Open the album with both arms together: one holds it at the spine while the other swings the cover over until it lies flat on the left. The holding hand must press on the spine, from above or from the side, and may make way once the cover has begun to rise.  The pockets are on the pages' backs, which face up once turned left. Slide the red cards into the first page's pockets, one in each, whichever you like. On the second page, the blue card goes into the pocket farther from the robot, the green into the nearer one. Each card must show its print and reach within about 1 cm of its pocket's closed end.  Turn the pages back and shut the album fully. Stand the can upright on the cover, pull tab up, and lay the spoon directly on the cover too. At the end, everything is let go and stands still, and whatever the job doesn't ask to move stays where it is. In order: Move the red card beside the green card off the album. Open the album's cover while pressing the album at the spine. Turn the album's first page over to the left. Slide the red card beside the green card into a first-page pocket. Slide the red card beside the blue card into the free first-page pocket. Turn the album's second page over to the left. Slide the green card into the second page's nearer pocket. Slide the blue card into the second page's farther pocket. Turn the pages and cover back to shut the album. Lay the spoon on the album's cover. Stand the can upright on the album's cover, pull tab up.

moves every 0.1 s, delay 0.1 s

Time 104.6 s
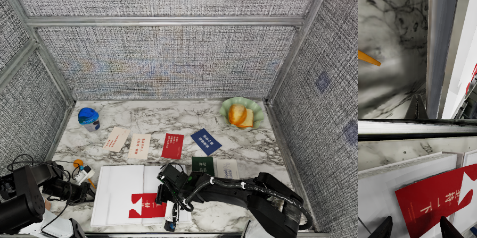C551 R488710314454589502412454508064 L420715318564577501577436503000

R490490504502500505500
R491491504502500505500
R491492504502499504500
R493494503501499503500
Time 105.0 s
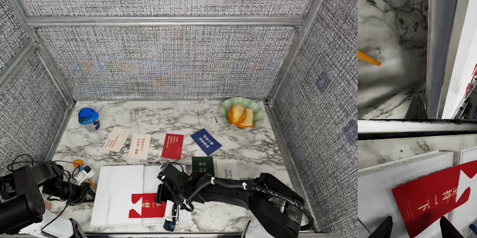C551 R487709315453588504413452509064 L420715318564577501577436503000

R494495501
R495496501
R496496500
R498498500
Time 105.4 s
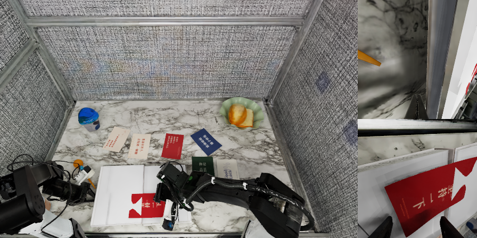C551 R486708315451587504413451509064 L420715318564577501577436503000

hold
hold
hold
hold
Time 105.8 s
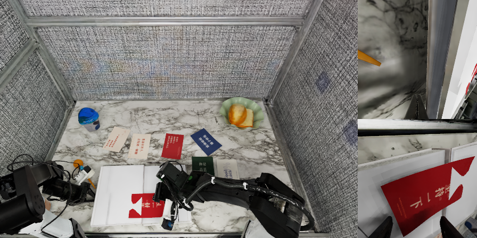C551 R486707315450587504414450508064 L420715318564577501577436503000

R502502497
R504504496500501500500
R504505496
R505507497
R505509497
R504510497
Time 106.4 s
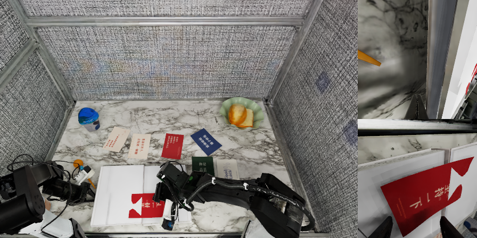C551 R485707315449586504414449508064 L420715318564577501577436503000

R504511497
R504512497
R505512497
R506512497499501498500
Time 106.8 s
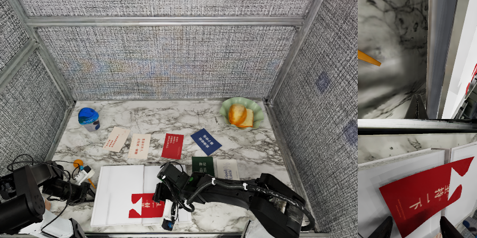C551 R485708315448585505415448507064 L420715318564577501577436503000

R506511497499501497500
R506511496499501497500
R506511496499502497500
R506511496499502497500
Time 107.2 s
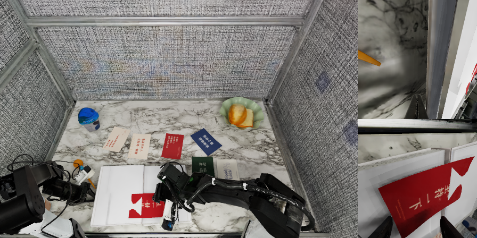C551 R485708315448585505415448507064 L420715318564577501577436503000

R506510498499502497500
R504507500
R503505501
R503505501
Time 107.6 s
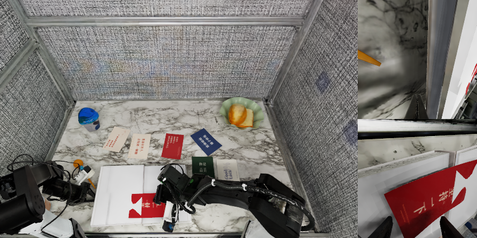C551 R486709314449586505415449508064 L420715318564577501577436503000

R503505500
R503505500
R503505500
R503505499
R503504499
R503504499
R503504499
R503504499
R501502498
R499499498
R494499497
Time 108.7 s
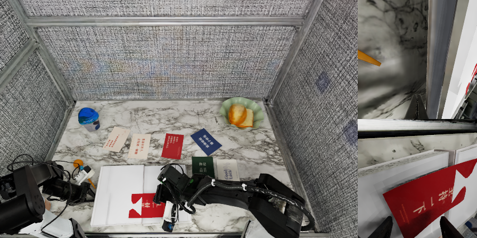C551 R486709315449586505415448509064 L420715318564577501577436503000

R490499497
R486498497
R484498497
R483498496
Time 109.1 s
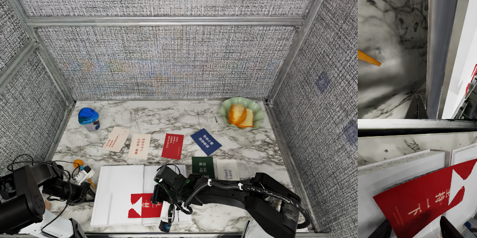C551 R483709315450586507414449508064 L420715318564577501577436503000

R484497496
R486497496
R491498496
R492498496
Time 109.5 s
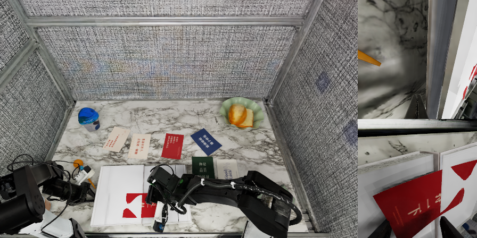C551 R478709315450586507414449508064 L420715318564577501577436503000

R491497496
R489497496
R489497495
R491497496
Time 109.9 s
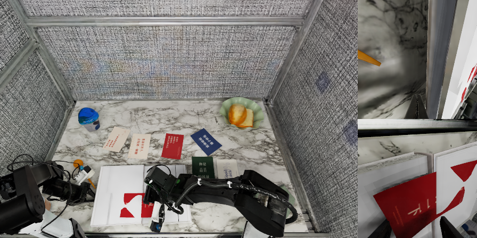C551 R476709315450586507414450509064 L420715318564577501577436503000

R494497496
R496497496
R497498496
R497497496
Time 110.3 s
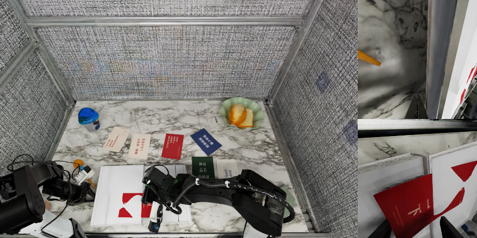C551 R475709315450586507414450509064 L420715318564577501577436503000

R497498496
R498498496
R498498496
R499498497
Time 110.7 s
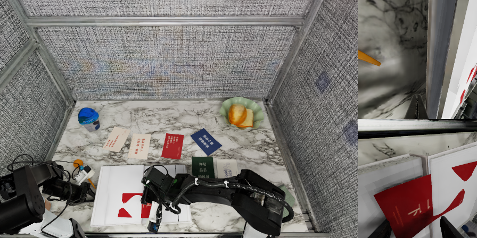C551 R474709314451587507414450509064 L420715318564577501577436503000

R499498497
R499498498
R499498499
R499498499
